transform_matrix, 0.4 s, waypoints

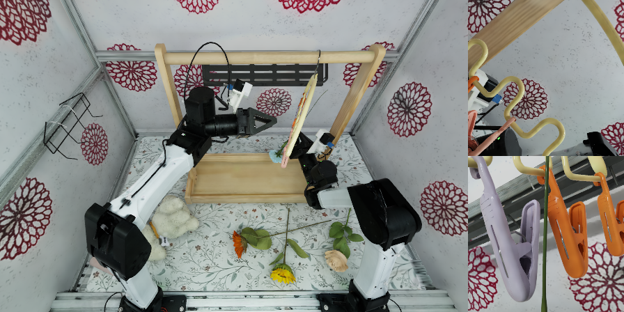R 498 -175 260, 90 25 36, 38 -84 -38, 1. L 371 -38 421, 10 -99 -2, -63 -8 77, 41. Camera -59 59 798, 64 -1 -77, -1 -100 0
right matrix: -0.206 0.383 0.900 0.498 -0.481 -0.841 0.248 -0.175 0.852 -0.382 0.358 0.260; gripper: 0.001
left matrix: 0.771 -0.628 0.103 0.371 0.066 -0.081 -0.995 -0.038 0.633 0.774 -0.021 0.421; gripper: 0.041

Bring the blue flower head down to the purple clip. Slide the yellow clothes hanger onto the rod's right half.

right gripper: 0.000
left matrix: 0.869 -0.493 0.041 0.312 0.028 -0.034 -0.999 -0.035 0.494 0.870 -0.016 0.469; gripper: 0.042
